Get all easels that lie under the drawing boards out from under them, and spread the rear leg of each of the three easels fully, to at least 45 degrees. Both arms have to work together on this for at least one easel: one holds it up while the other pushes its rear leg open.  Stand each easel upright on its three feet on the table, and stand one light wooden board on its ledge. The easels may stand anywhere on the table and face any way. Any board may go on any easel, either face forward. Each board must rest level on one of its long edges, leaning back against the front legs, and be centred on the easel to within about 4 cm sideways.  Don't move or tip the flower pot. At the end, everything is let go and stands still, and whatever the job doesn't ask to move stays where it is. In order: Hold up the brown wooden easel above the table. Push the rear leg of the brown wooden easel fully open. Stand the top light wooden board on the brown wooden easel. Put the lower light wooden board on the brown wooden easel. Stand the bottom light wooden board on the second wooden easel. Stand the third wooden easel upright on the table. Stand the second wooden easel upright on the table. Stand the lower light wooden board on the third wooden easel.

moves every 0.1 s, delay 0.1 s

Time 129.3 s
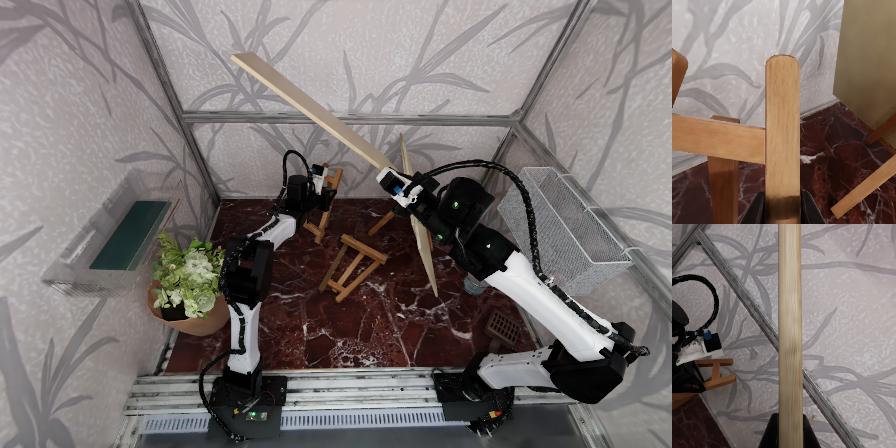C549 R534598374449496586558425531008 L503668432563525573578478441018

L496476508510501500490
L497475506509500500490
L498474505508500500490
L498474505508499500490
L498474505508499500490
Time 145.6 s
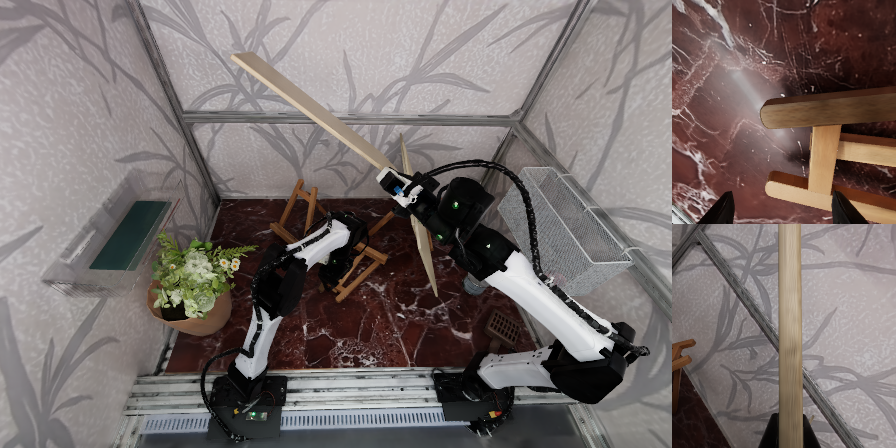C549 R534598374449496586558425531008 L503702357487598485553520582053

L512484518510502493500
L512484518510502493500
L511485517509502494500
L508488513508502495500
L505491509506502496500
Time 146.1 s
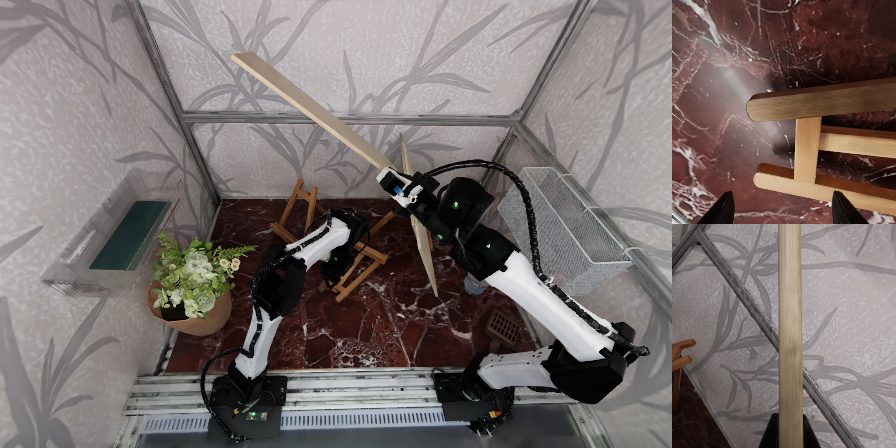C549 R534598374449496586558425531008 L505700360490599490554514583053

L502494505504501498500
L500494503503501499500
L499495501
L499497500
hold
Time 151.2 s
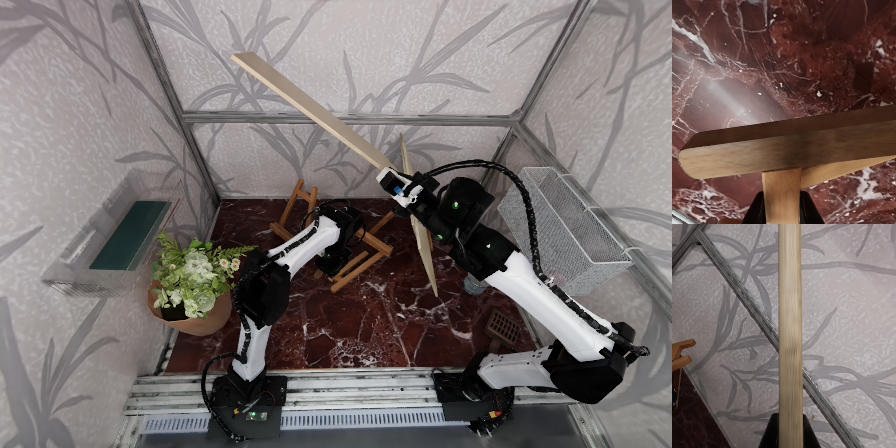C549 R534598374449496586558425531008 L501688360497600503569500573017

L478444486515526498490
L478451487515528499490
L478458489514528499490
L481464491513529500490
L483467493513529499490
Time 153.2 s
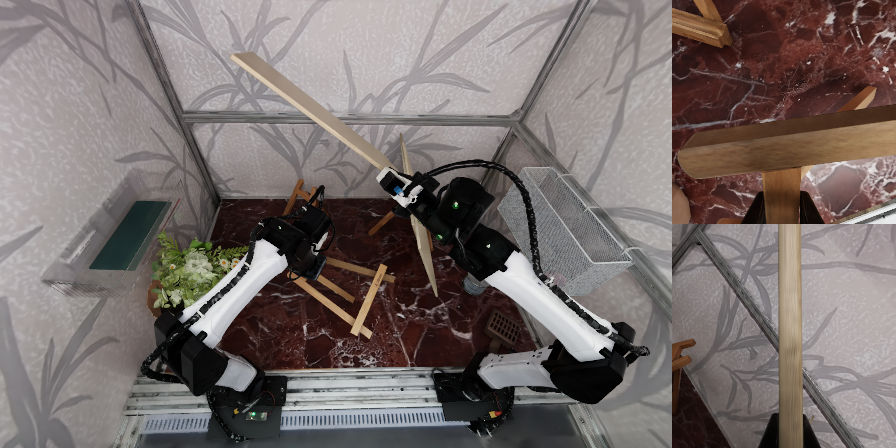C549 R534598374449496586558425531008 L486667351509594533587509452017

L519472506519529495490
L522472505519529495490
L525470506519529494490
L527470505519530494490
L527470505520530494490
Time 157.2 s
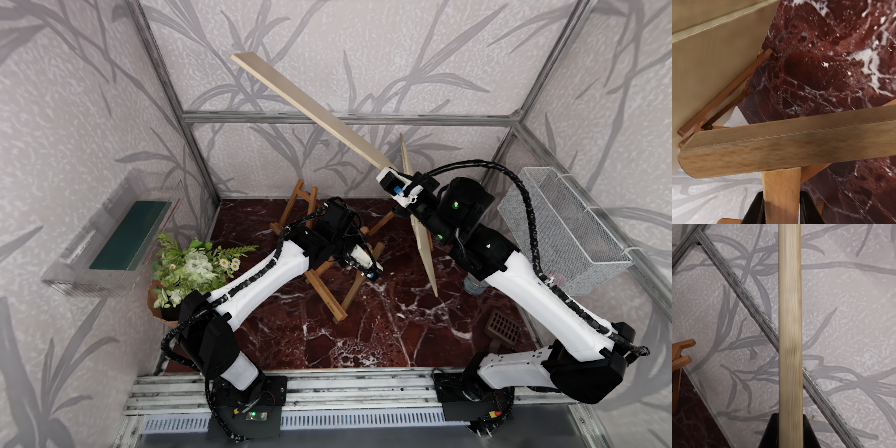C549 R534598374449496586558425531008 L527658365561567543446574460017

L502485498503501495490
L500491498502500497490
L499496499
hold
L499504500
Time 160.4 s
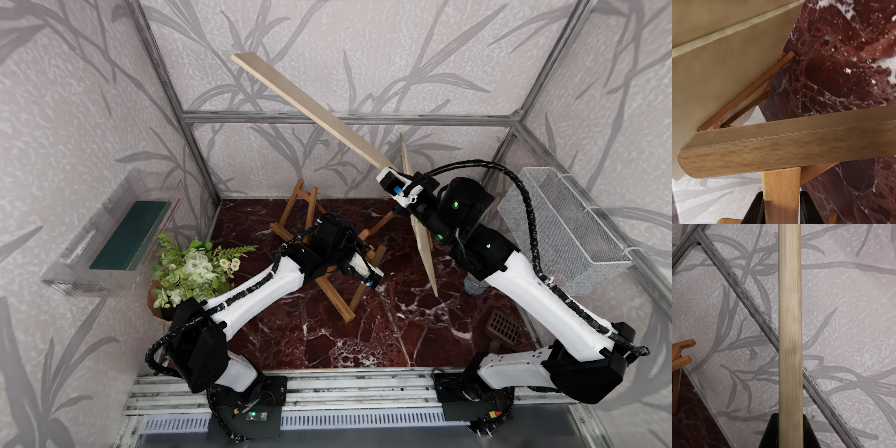C549 R534598374449496586558425531008 L527662363567557548455582465017

L480520486494501506490
L481520486494501507490
L482520487494501507490
L480520486495501507490
L483519488495501507490
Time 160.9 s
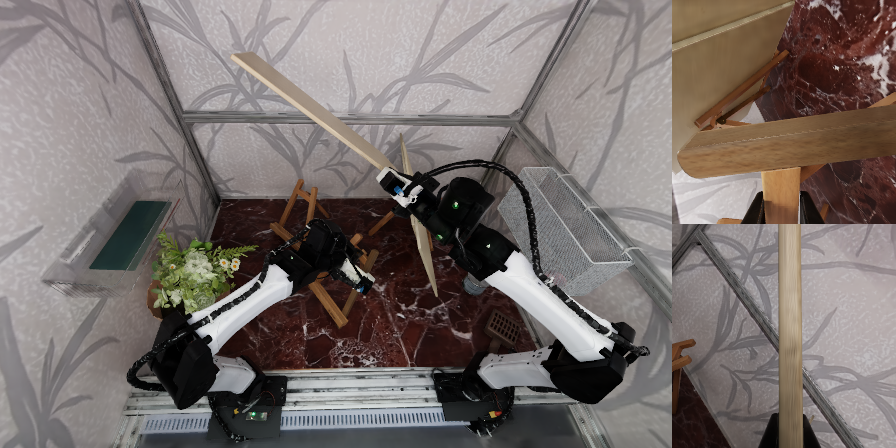C549 R534598374449496586558425531008 L521662359567557548455582465017

L485518489495501507490
L486517490495501506490
L485516489495501506490
L485516489495501506490
L485515489495501506490
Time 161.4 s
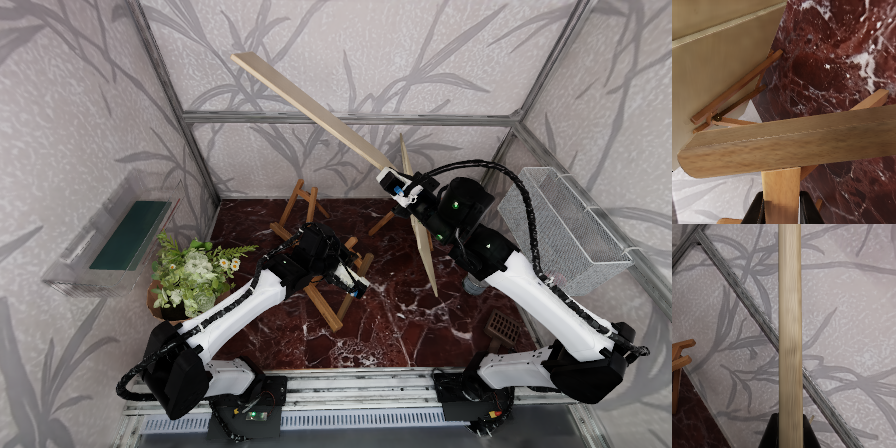C549 R534598374449496586558425531008 L518663357567557548455582465017

L488514491495501506490
L490513493496501505490
L493513494496501505490
L494513495496501505490
L494512495496501505490
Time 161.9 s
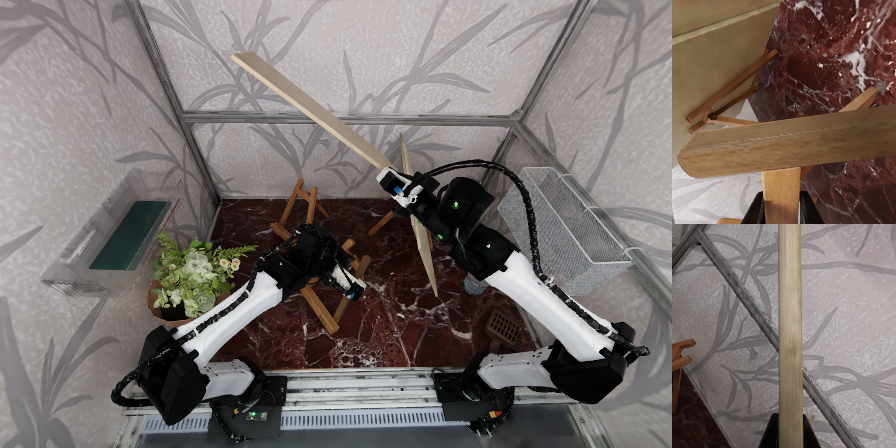C549 R534598374449496586558425531008 L517663356566558547454581464017

L494512495496501505490
L494512495496501505490
L495512496496500504490
L496511497496500504490
L496511497496500504490
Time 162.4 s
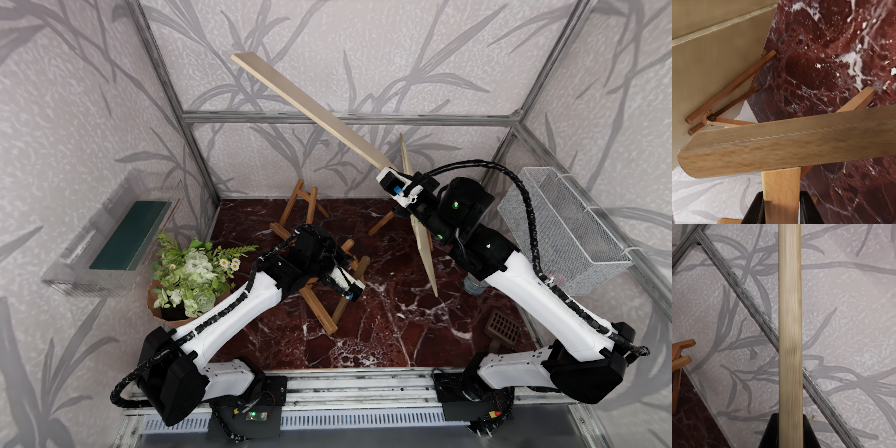C549 R534598374449496586558425531008 L516663356566559546453581465017

L496510497497500503490
L497509498497499503490
L497509498497499503490
L497509498497499503490
L497509497497499503490
L497509497497499502490
L498508497497499502490
L498508497497500502490
L498508497497499502490
L498508497497499502490
L494509497499500499490
L489509496501500496490
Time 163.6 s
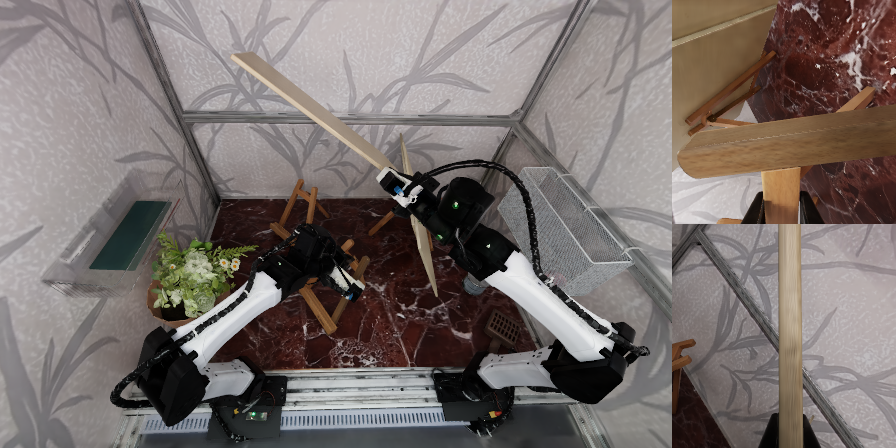C549 R534598374449496586558425531008 L516663355567558546453581465017

L487510494502500493490
L487509495503500493490
L490508496502500494490
L492507497502500495490
L493506497502500495490
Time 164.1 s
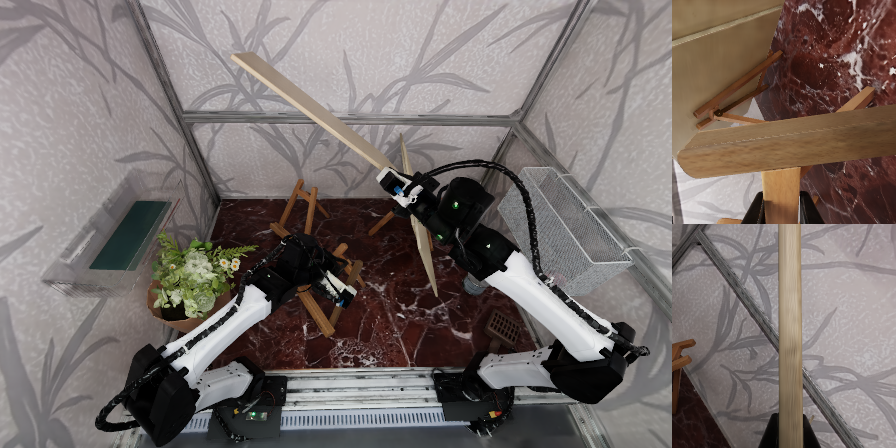C549 R534598374449496586558425531008 L511665353571551549459586469017

L493505496502500495490
L494504497502500496490
L496503499501500497490
L498502500
L499502500
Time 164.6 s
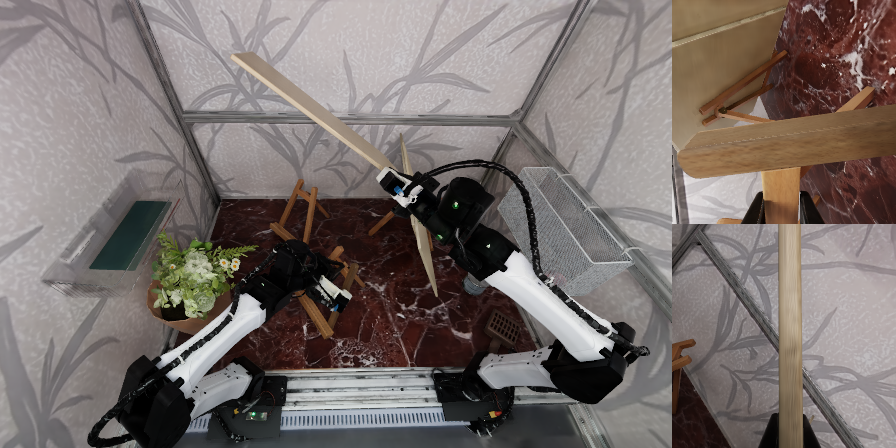C549 R534598374449496586558425531008 L509666352573548549462588471017

hold
hold
hold
hold
hold
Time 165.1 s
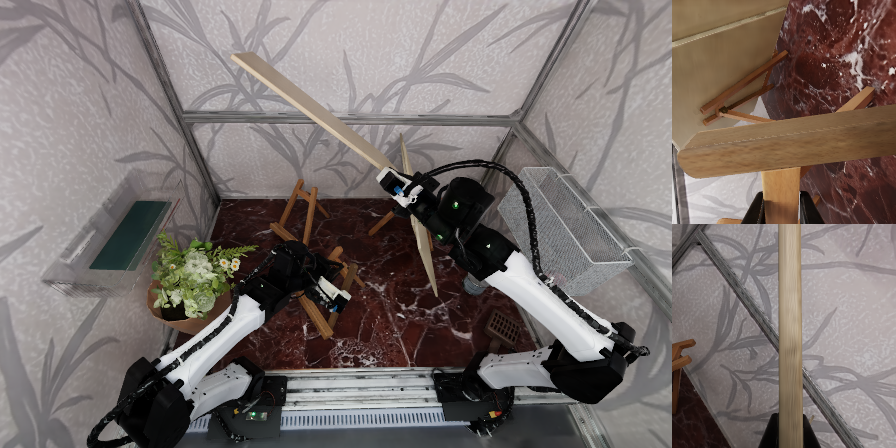C549 R534598374449496586558425531008 L509666352573547550463588471017

hold
R503500496494498505493 L500497501500500499529
R506500491489496510493 L500494501500500499529
R506499487484494515493 L502492502501500498524
R506495482482493517493 L506477506506500495500
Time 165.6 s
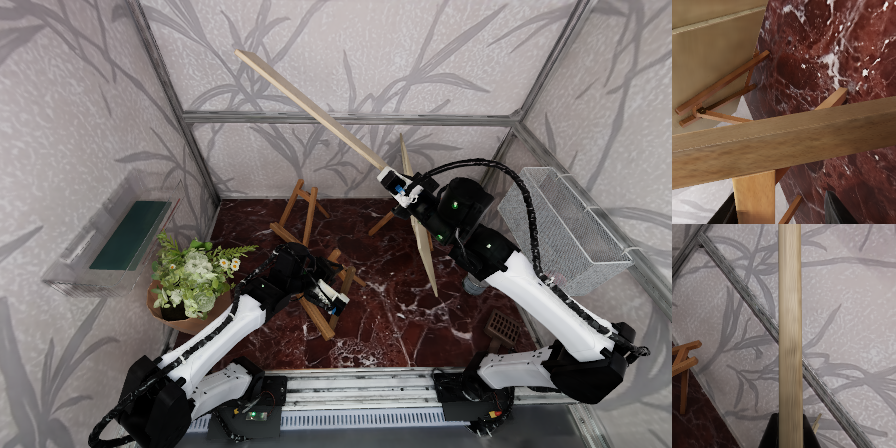C549 R534600373448500585562431538008 L507671350570553547459584465045

R505489479481492520493 L500472502507500495500
R504486477481492521493 L494468498507500495500
R503486475480491521493 L487464494507501495500
R502488474480491520493 L485460491508501494500
R501488472479490519493 L484455486508503493500
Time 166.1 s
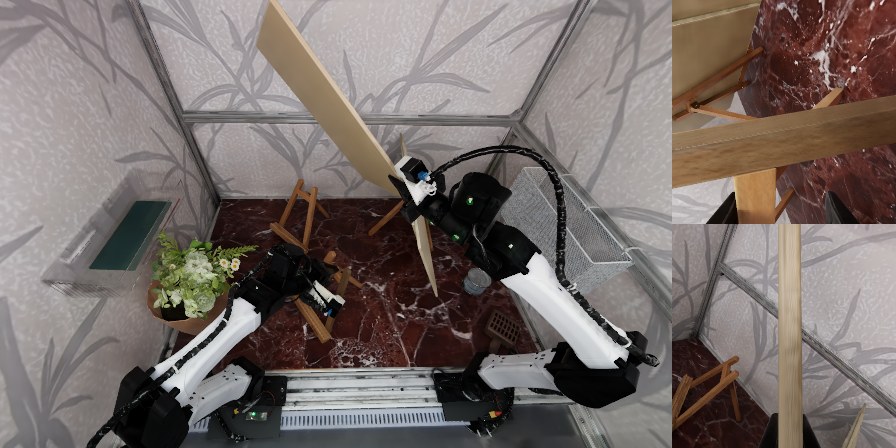C549 R535595366441503580572458555008 L502671348568557547459582460046

R502488470479490518493 L483448482509505492500
R502489470480490516493 L487440477508508490494
R501491470482490514493 L493432473507511487494
R499493472484490511493 L499431473508513486500
R495496473484490510493 L503426475509514483500
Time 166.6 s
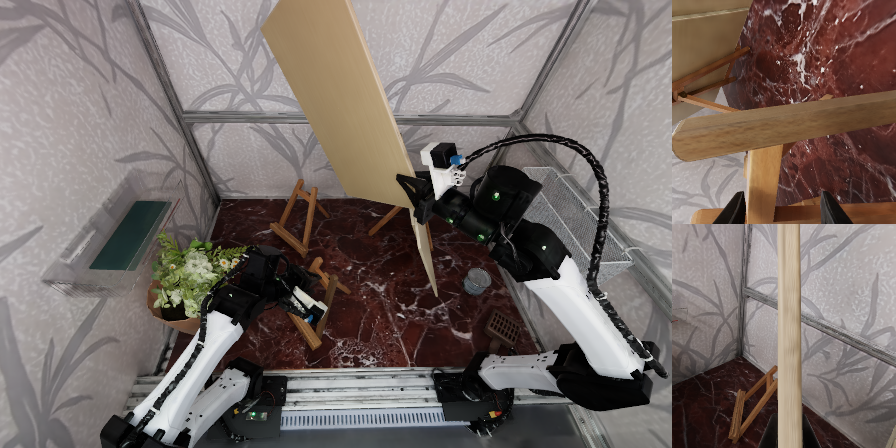C549 R536590358433505574573486567008 L492665338569560540461577450041

R493498474483490509493 L505422476511514482500
R493502480487492505493 L509430485514513484500
R494503483488493504493 L509432486516512485500
R491506485486493503493 L508430487517512484500
R487508484484492503493 L506419486518511482500
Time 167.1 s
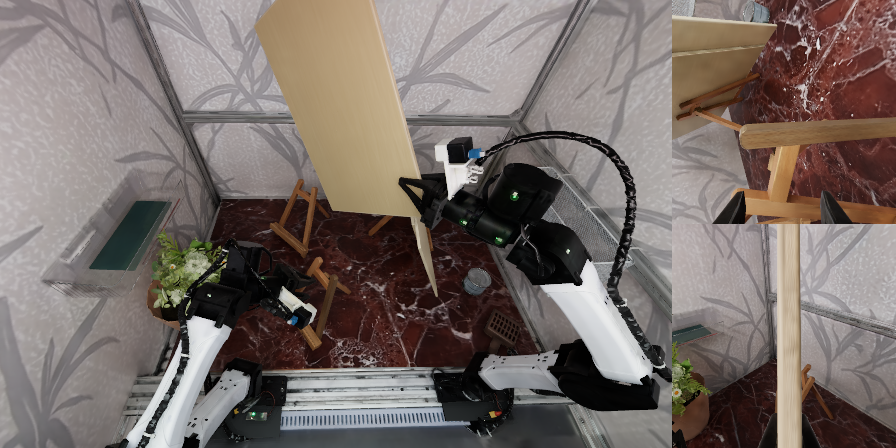C549 R535587351427508568568505573008 L490654330577556532467577445041

R488508487487493501493 L507427491520511484500
R487511489487493500493 L508432491519511485500
R484518489483493499493 L508448494519510489500
R479523487478493498493 L508453498520508490500
R476532485475493496493 L508457500521507492500
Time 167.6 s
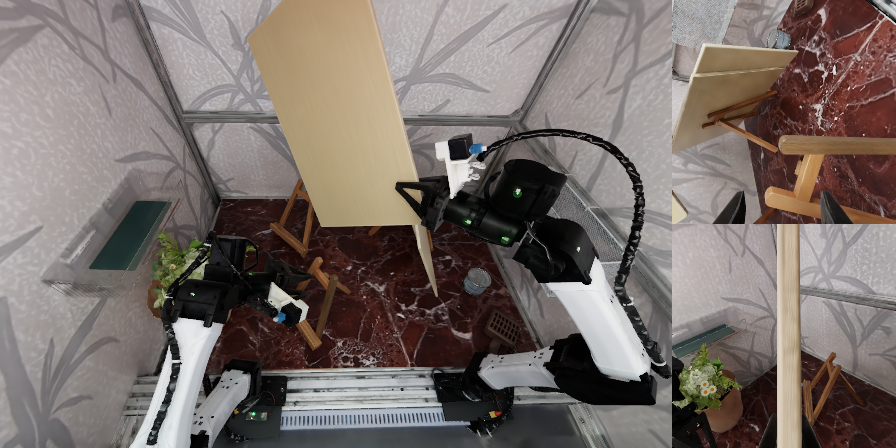C549 R530588346421515560562523575008 L490643326583548528473579445041

R476540485472493494493 L508459502522506493500
R481549485472495490493 L507459503522506493500
R485553485472497487493 L507459504523506493500
R490556481473498484493 L506462504522505494500
R494557478475498483493 L505471506519504496500
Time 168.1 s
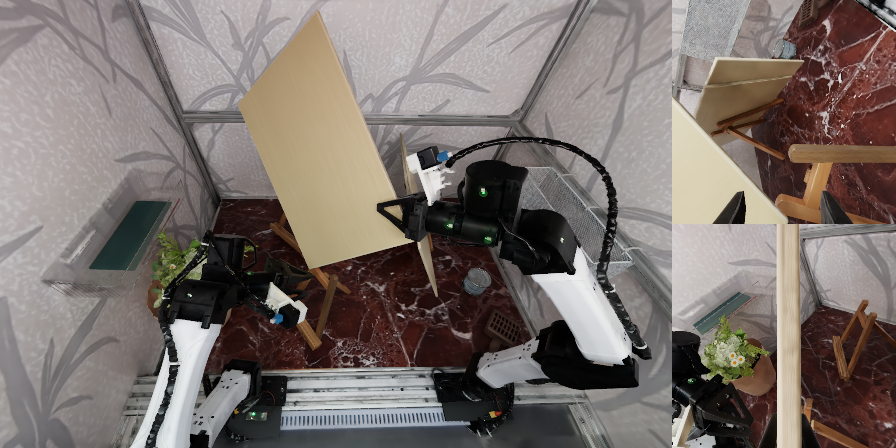C549 R524600341421536549561541568008 L491638325586543528475583451041

R499544483482498486493 L503480508515502497500
R503543481484499485493 L502487509511501498500
R505544479484499484493 L501491508508500499500
R503539481486498485493 L501494506506499500500
R505544480486498483493 L500497505504499500500
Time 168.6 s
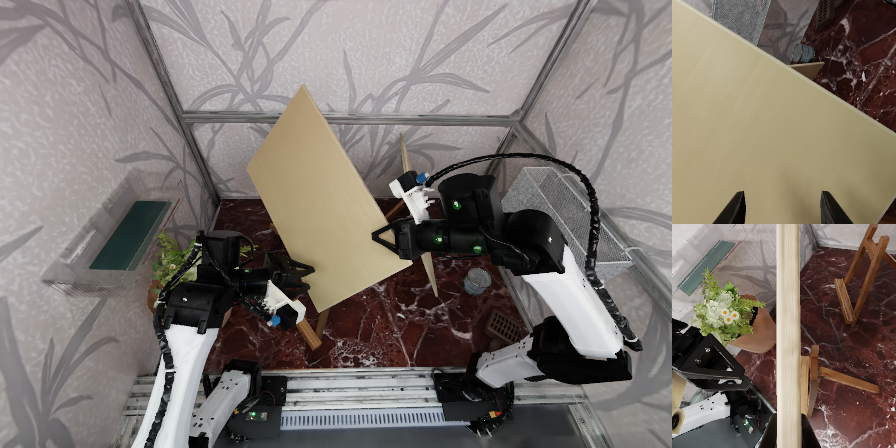C549 R524612333426555538565546560008 L491633326588537530476589461041

R507546481487499482493 L499499503
R508544479487498482493 L499502502
R508538485490498484493 L500503501
R509536487492499484493 L499503501
R508534489493499485493 L499504501
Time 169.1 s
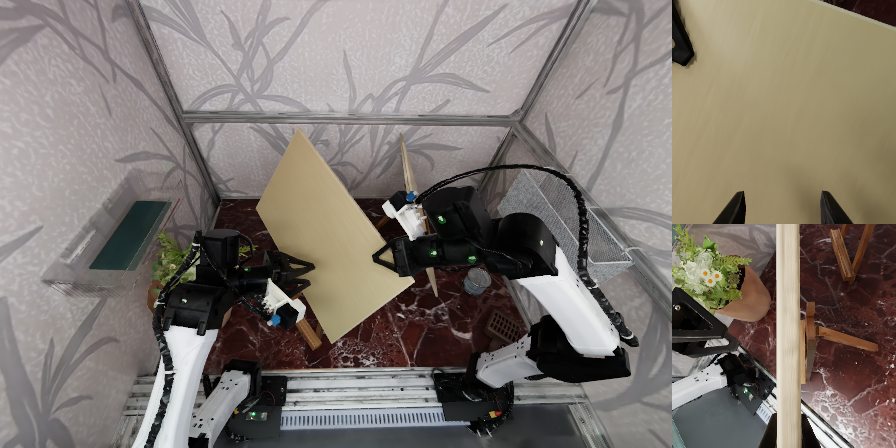C549 R525620328432567530570546555008 L491632327588535532476590465041

R507535488493498485493 L499504501
R507533489493498485493 L500504500
R508531490494499485493 L499504501
R508529491495498486493 L499503500
R508529491495498486493 L500502500
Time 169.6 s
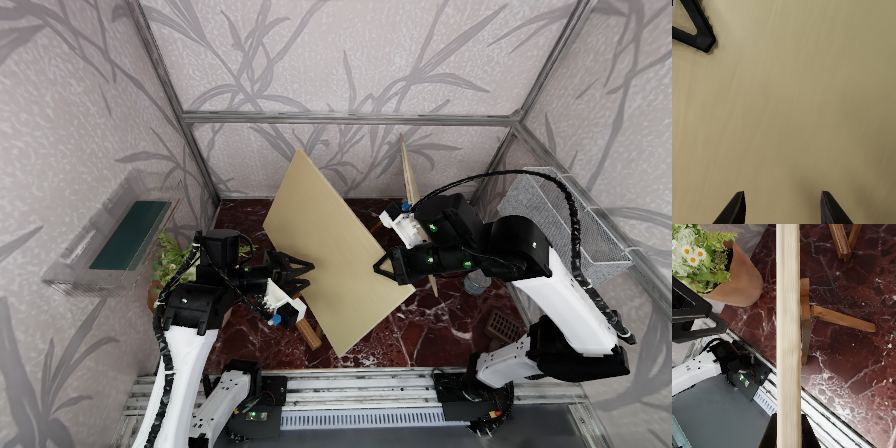C549 R526625324436572526572545552008 L491632327587536532476590464041

R508529492495498486493
R508529492495498486493
R508527493496498487493
R507525495497499488493
R507523496497498488493
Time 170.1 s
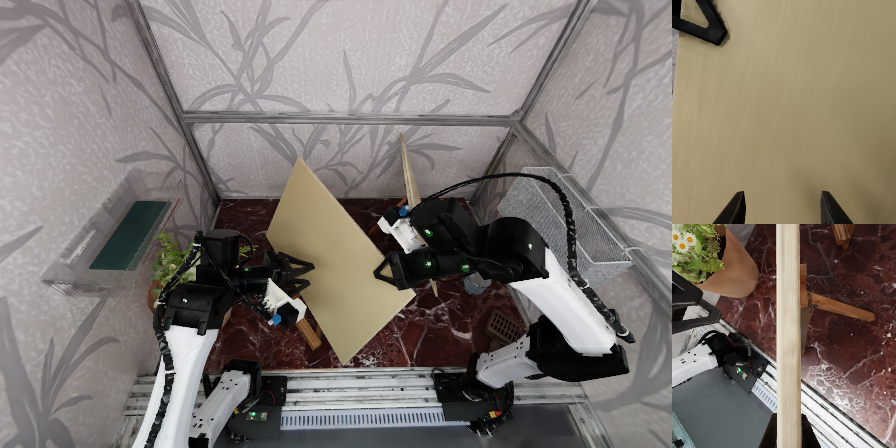C549 R526627323439575524574544551008 L491633327587536532476590463041

R507521496498498489493
R507520497498498489493
R508519497498498489493
R507518497498498490493
R506514497499498492493
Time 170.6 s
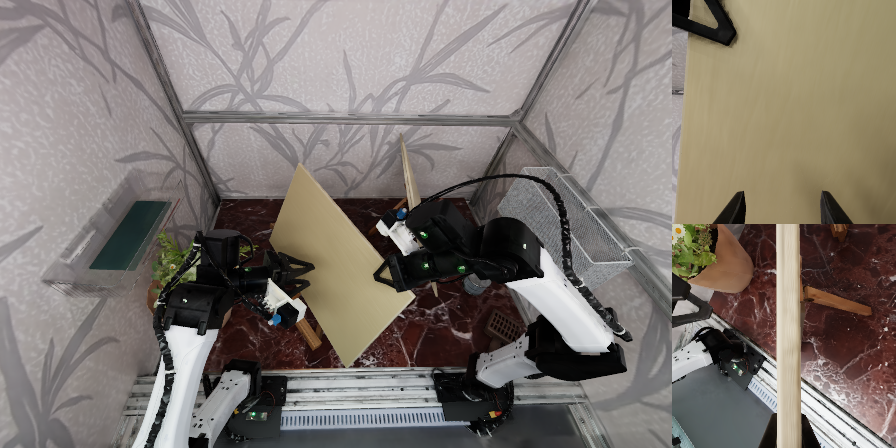C549 R527631322443579522576541551008 L491633327587536532476590463041

R505509498500499495493
R504504499
R503501500
R503500501
R503500501
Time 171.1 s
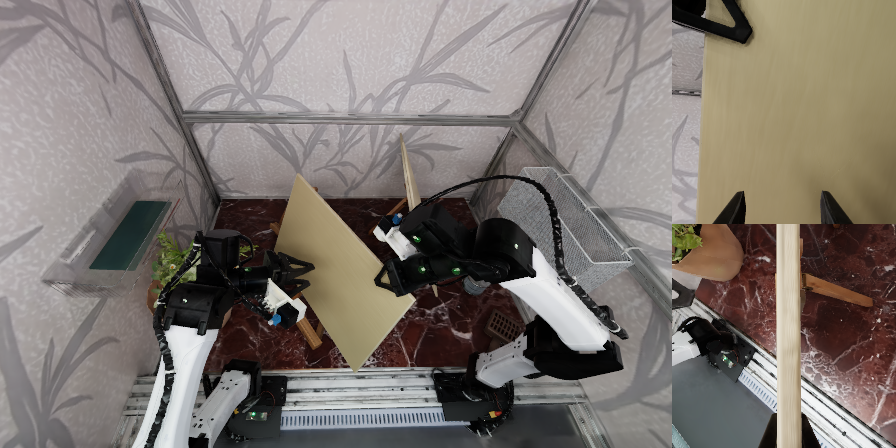C549 R527632322445581521576538552008 L491633327587536532476590463041

R503500501
R500507498501500500493
R497514496501499500493
R495518494
R492516494502498501493
R492510497503499503493
R492505499503500505493
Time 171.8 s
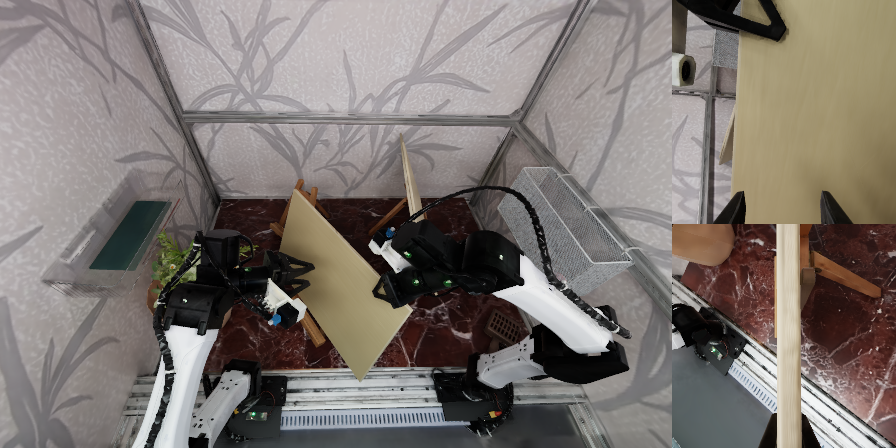C549 R527642318449584518576534554008 L491633327587536532476590463041

R493502502503501506493
R493502502502502507493
R492504502502502507493
R492505501501502506493
R492503501501501506493
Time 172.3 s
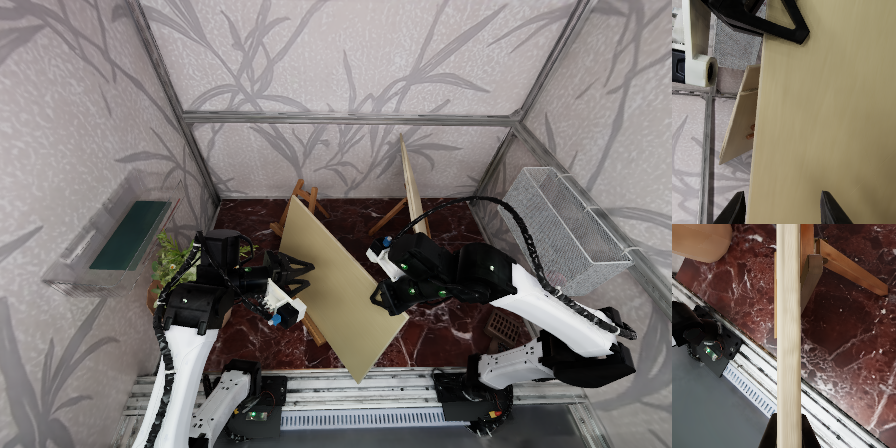C549 R527646318447583520576535555008 L491633327587536532476590463041

R492503501499501505493
R493504500499501505493
R493506500498501505493
R493506500498500504493
R493507501497500504493
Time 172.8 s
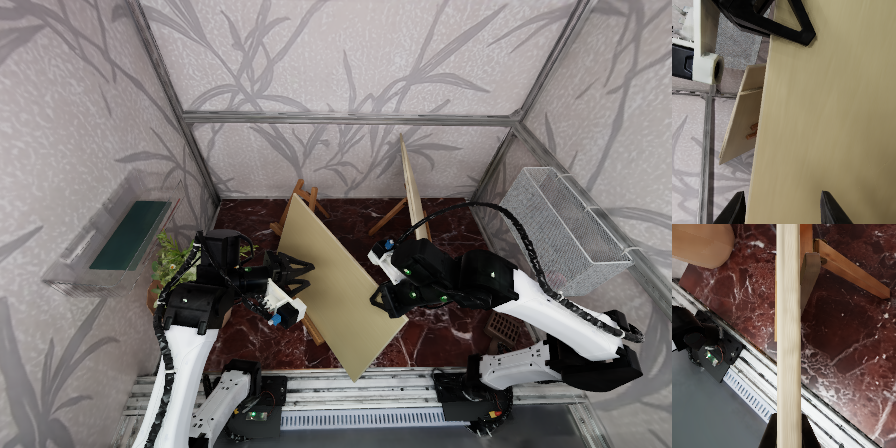C549 R527648318445580522575537555008 L491633327587536532476590463041

R495509502496500504493
R496509501496500504493
R496508500496499503493
R495507499496498501493
R494506499496498501493
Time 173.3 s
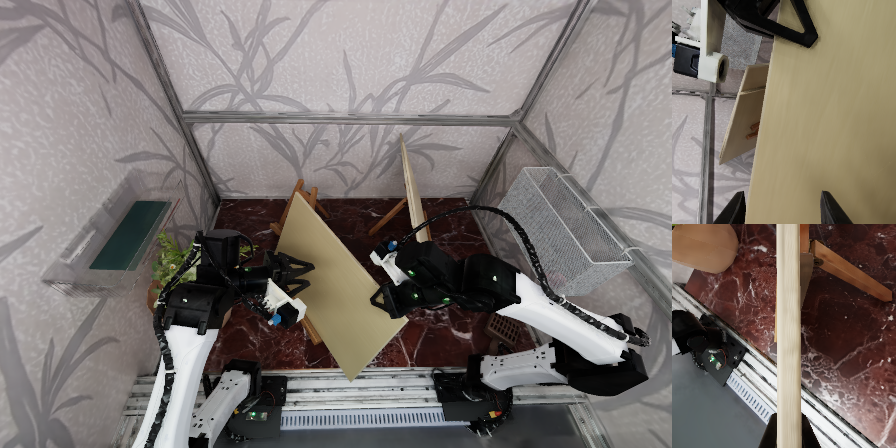C549 R527649319442579522574539554008 L491633327587536532476590463041

R494506499496498500493
R494506499496498500493
R494506498497498500493
R494506498497498500493
R495505498
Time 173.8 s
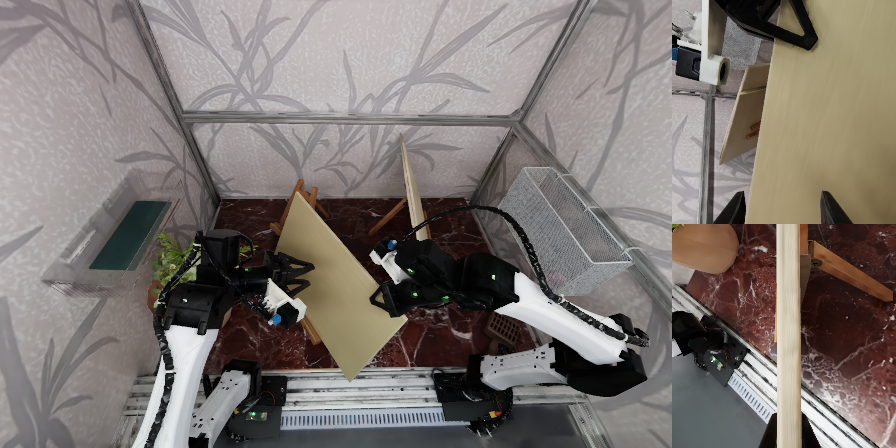C549 R526649319442578521574540554008 L491633327587536532476590463041

R497505498
R498505498
R500505497
R501504497
R501504498
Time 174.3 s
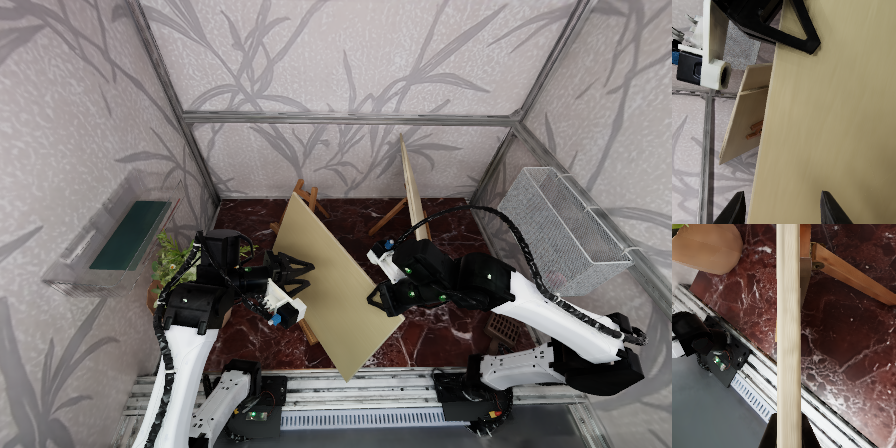C549 R525649319441578520573541554008 L491633327587536532476590463041

R502504498
R502500499499500499493
R503497500500501500493
R504494501
R504490502501502501493
R505487503502502501493
R505483504503503502493
R505483503502504502493
R504482503502506502493
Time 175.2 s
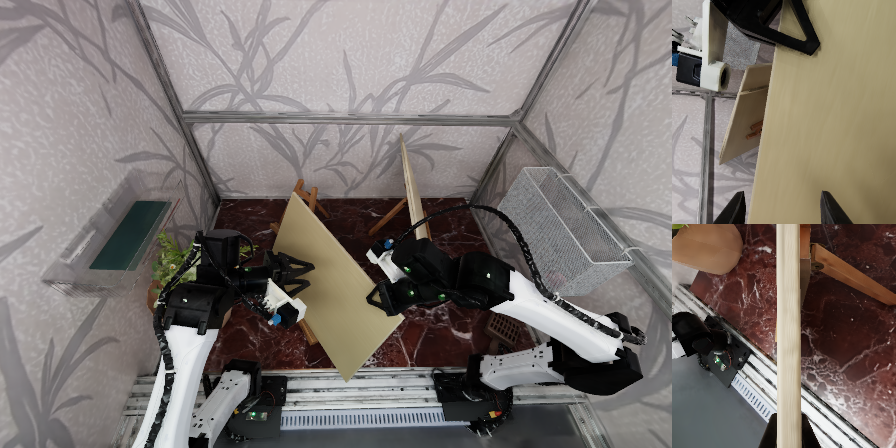C549 R525649320441578520573541554008 L491633327587536532476590463041

R503482502501507502493
R503482502500509502493
R504482503502508502493
R505483503503506502493
R504486502503505502493
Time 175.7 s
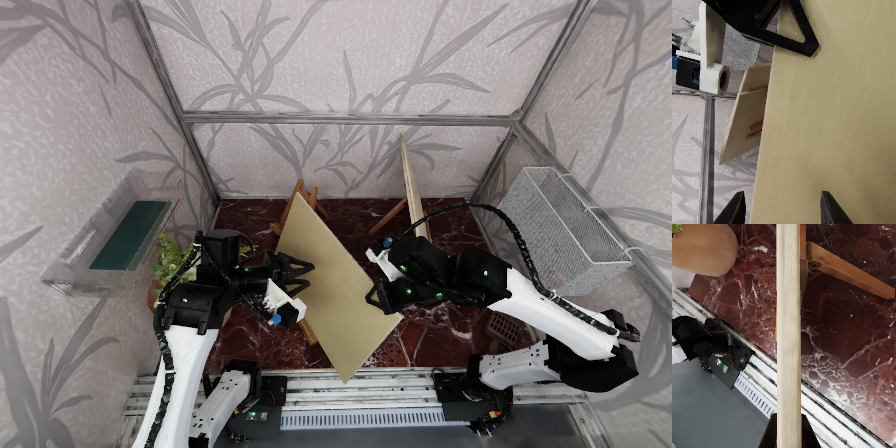C549 R524649319443580520576542549008 L491633327587536532476590463041

R503489502503504502493
R504489502503504502493
R503492502503503502493
R502495501503503502493
R502495501503503502493
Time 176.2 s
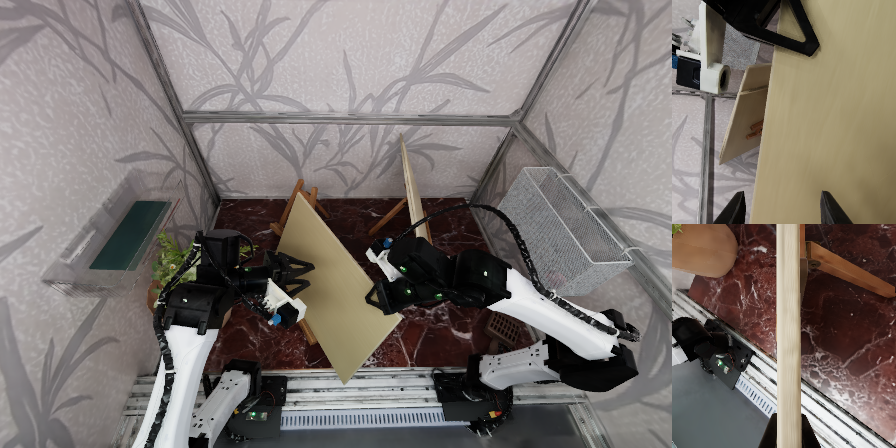C549 R524649319443580520576542549008 L491633327587536532476590463041

R501496501503503501493
R501498500502502501493
R502497500502502501493
R502497500502502501493
R503496500
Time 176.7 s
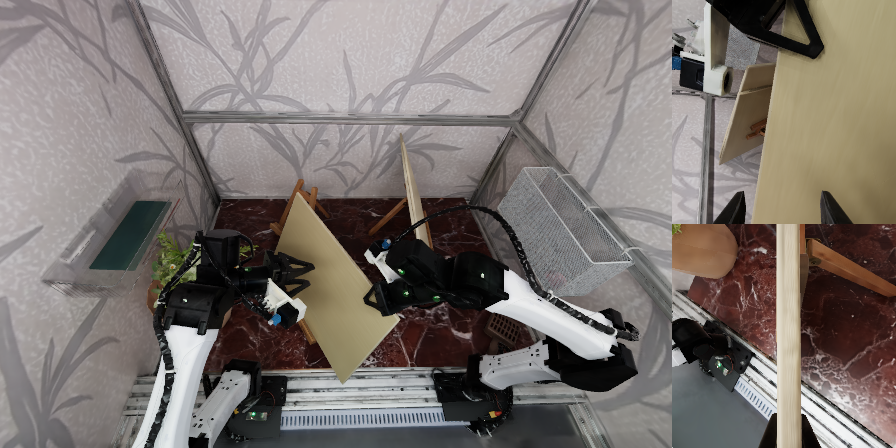C549 R523650319443579521576542549008 L491633327587536532476590463041

R503496500
R503496500
R503496500
R503496500
R503496501
R503496501
R502496501
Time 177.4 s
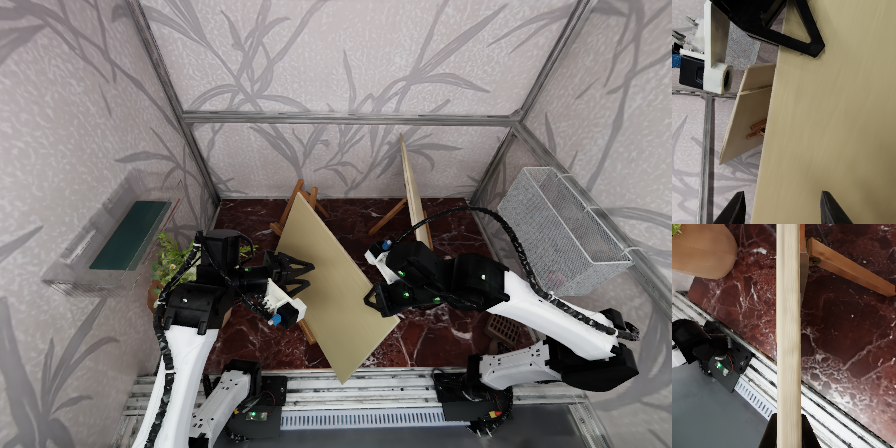C549 R523650319443579522577542548008 L491633327587536532476590463041

R502496501
R502496502
R502497502
R502497502
R502497502501501501529
R502497502501501501529
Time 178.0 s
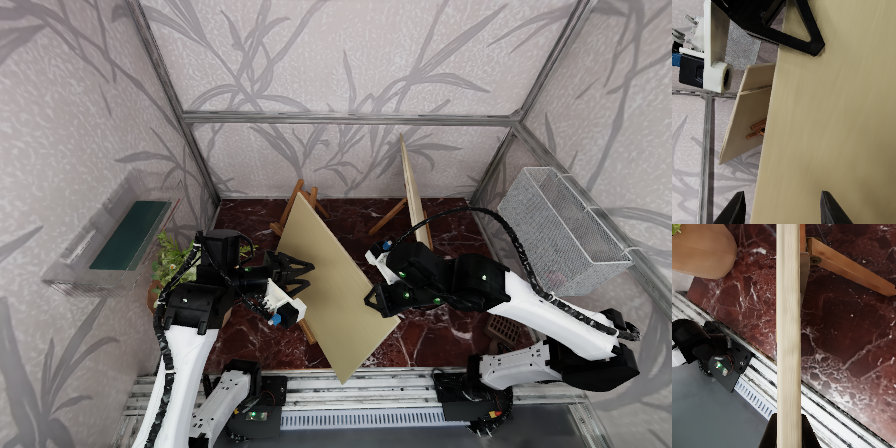C549 R524649319443578524577542548025 L491633327587536532476590463041

R500498501500501501521
R499503500
R498506499498499498500
R497506499498499498500
R506494495
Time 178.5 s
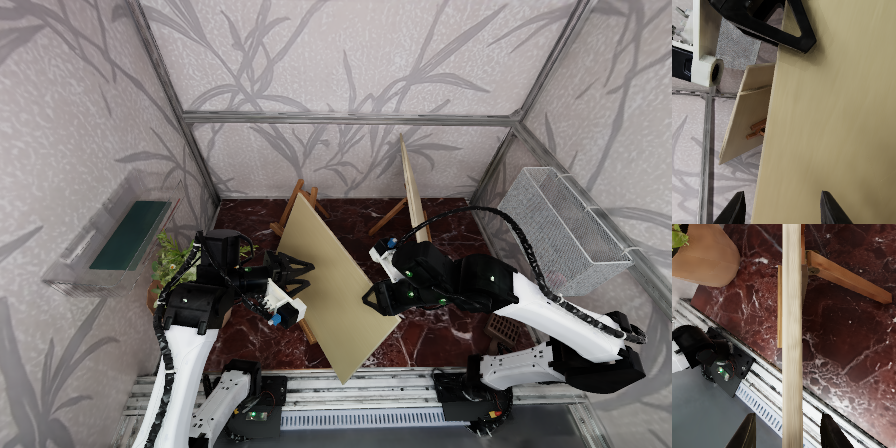C549 R524648319442577525577542549036 L491633327587536532476590463041

R515481491
R524469488
R529464485
R539473490501502497514
R547480495503504494514
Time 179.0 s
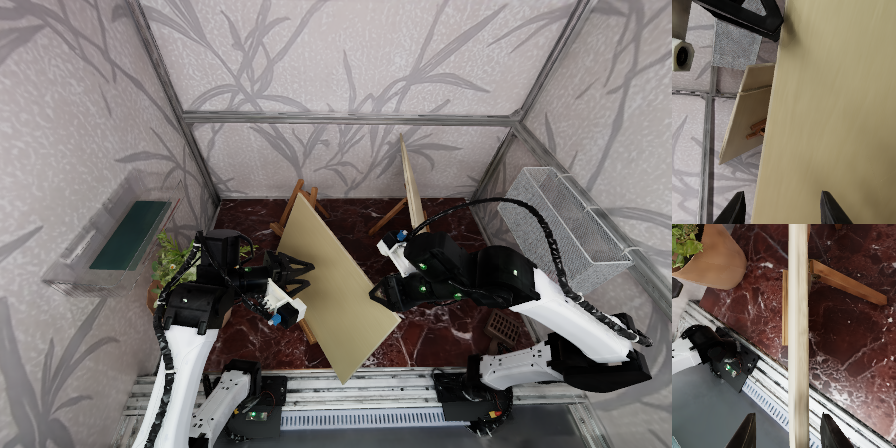C549 R529636318440576526576543549042 L491633327587536532476590463041

R545488499504505493508
R546493508508508491500
R547497515511510490500
R543500517511510490500
R543499521513511488500
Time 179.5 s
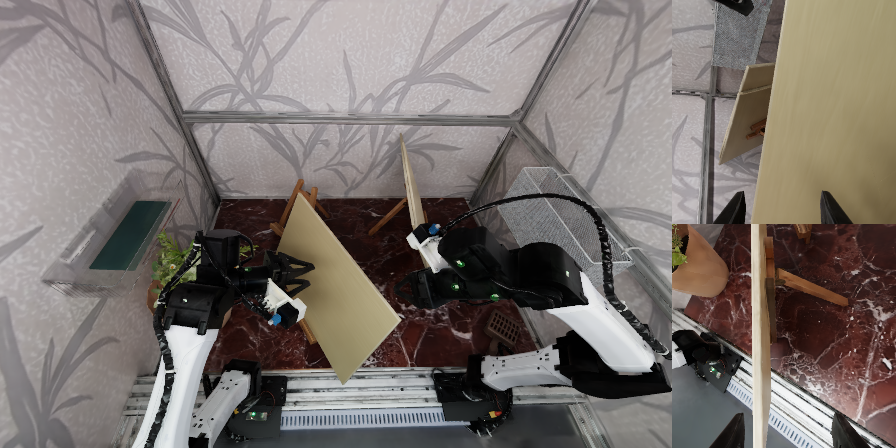C549 R544632320447576538582535545049 L491633327587536532476590463041

R542499523515512485500
R539500527517514482500
R537498530518515481500
R533495532518515480500
R529494533518515479500
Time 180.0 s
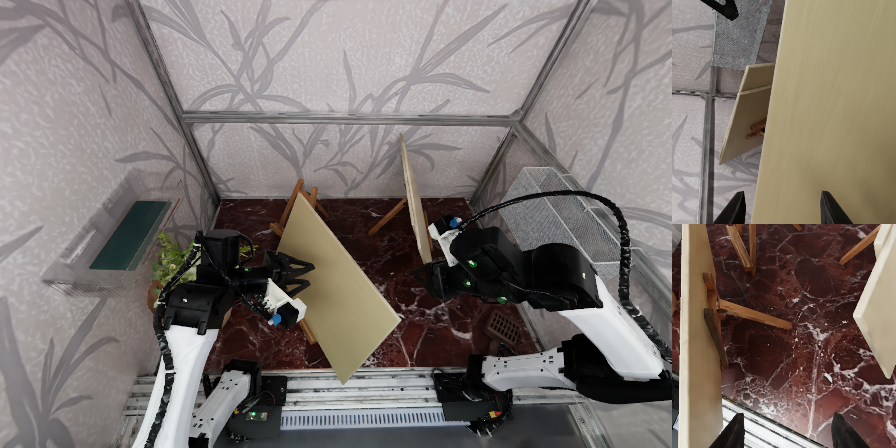C549 R555631329467574559592513536049 L491633327587536532476590463041

R523493535517515479500
R519492535517516478500
R514492536517516478500
R509493536517516478500
R505497534516515479500
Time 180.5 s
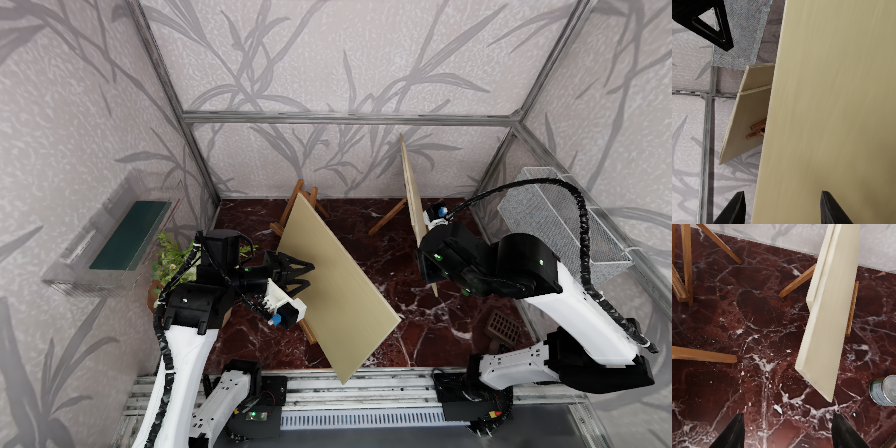C549 R556631344498565576597481518049 L491633327587536532476590463041

R502497531515514481500
R502496526514513485500
R502495522512511489500
R503495518511510492500
R504494515510509494500
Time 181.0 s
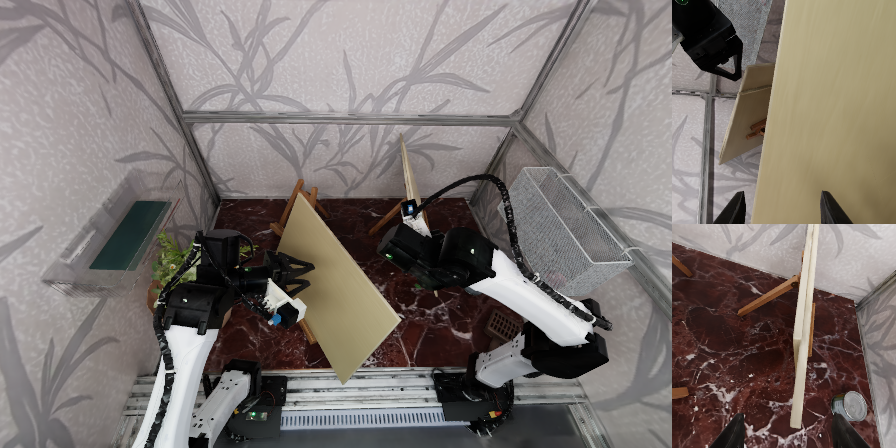C549 R553633352517555582593463506049 L491633327587536532476590463041

R504495512509508495500
R503496511507507495500
R503497510507506495500
R503497510506506495500
R503497509506506495500
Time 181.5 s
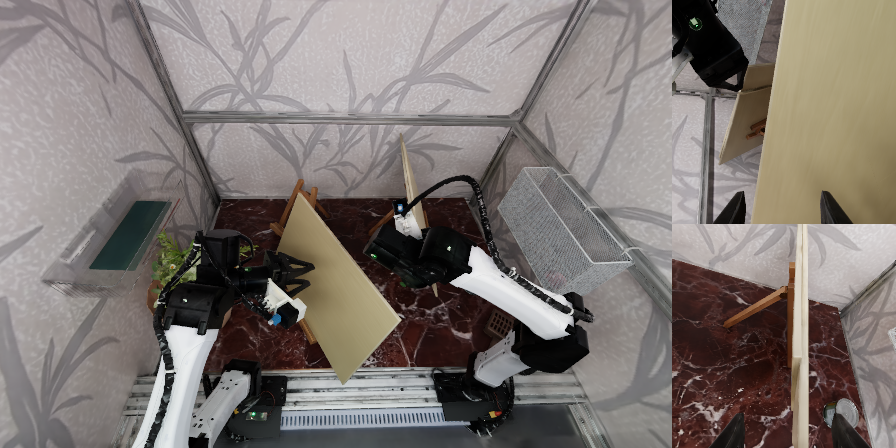C549 R552634355523549584591459499049 L491633327587536532476590463041

R504497507505505496500
R505495505504504497500
R507494503504503498500
R508493502503503499500
R507494502503503499500
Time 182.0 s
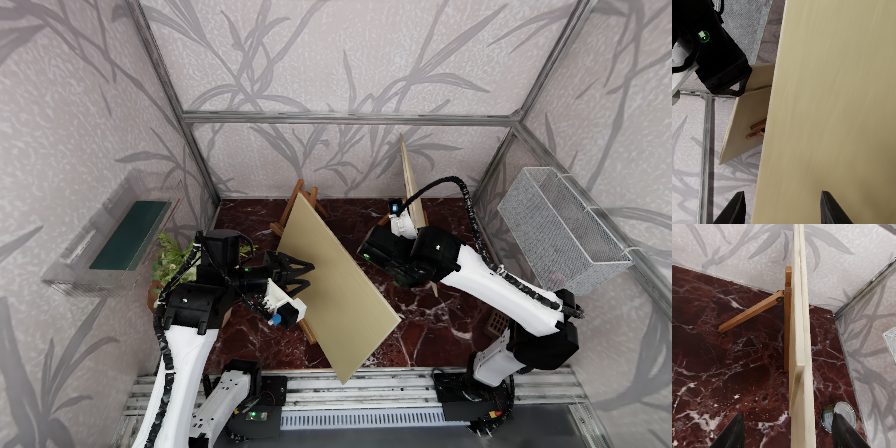C549 R551635357526547584590457496049 L491633327587536532476590463041

R507494501503503498500
R506495501502502498500
R505497500
R503499500
R502500500
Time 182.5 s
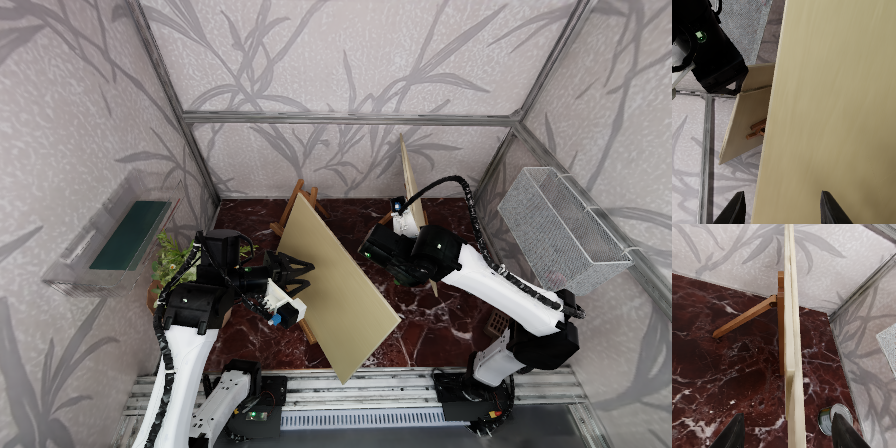C549 R553633357528545585590457493049 L491633327587536532476590463041

hold
hold
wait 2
R505508502
R511515503501500501500
R514521504
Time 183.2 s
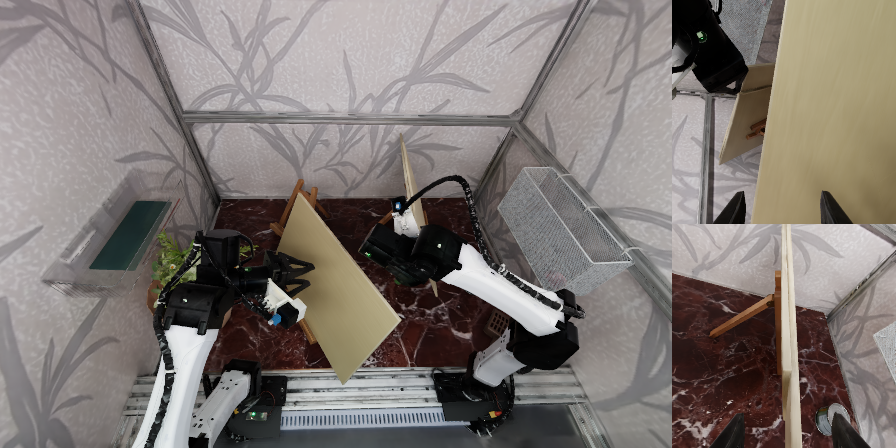C549 R554635358530545584589455492049 L491633327587536532476590463041

R512518504502499503500
R507512505502498504500
R503510505502498504500
R500508504501497503500
R499508502500497503500
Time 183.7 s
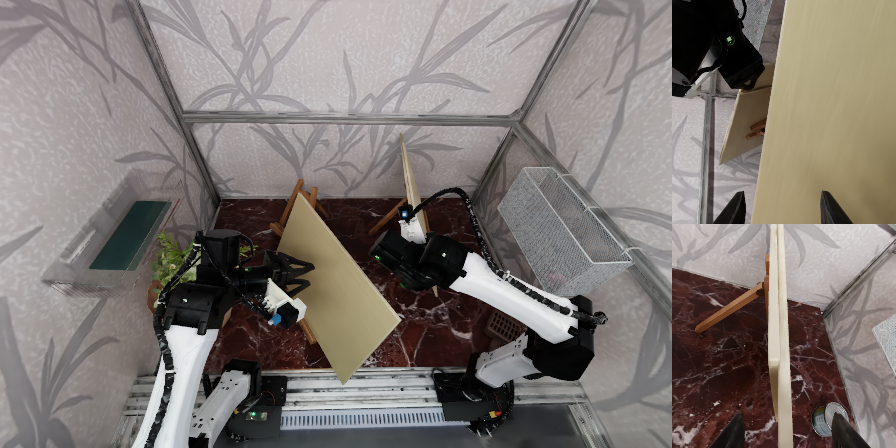C549 R559642359531543585589455490049 L491633327587536532476590463041

R500508502500497503500
R501509501500498503500
R501510501499498503500
R500509501499498503500
R499507500499497503500
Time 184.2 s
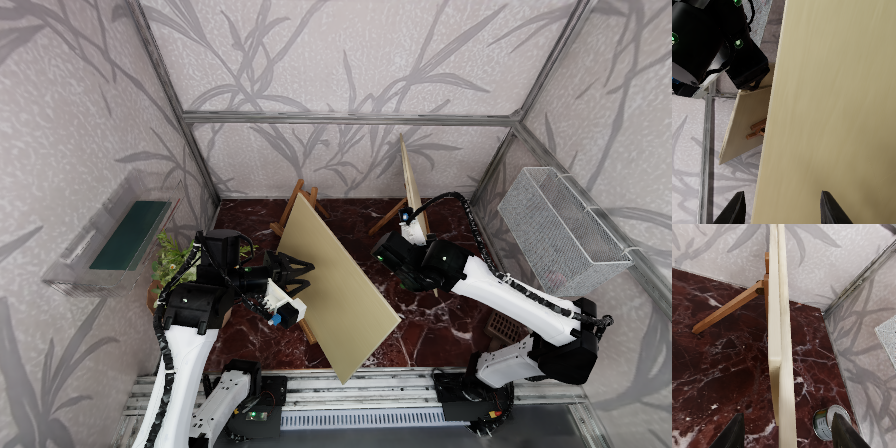C549 R561644360532542585589455490049 L491633327587536532476590463041

R498505499499497503500
R498503498499497503500
R498503498499497503500
R498504498498498503500
R498504498498498503500
